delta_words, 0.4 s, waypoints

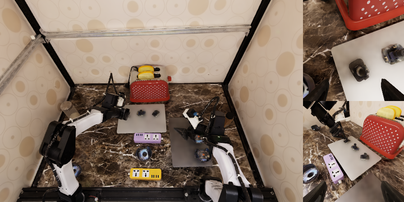R 124 713 409, -77 32 55, 59 1 81, 86. L -210 828 560, 21 80 56, 93 1 -36, 84. Camera 903, -3 79 61, 100 3 0

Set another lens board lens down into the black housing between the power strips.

R right 0 open 1 L right 12 down 20 away 8 tipaway 0 close 34
